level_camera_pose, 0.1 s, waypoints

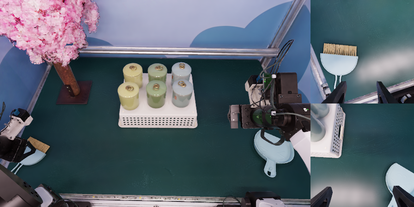R 290 540 357, -2 83 56, 100 0 4, 93. L -423 622 281, 15 93 34, 95 -4 -31, 49. Camera 751, 0 80 60, 100 0 0
R572635339498583556600500504093 L394656320515593534595496469049

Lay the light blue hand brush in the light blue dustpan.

R572635339499583556600499503094 L379663316518591537591499459048
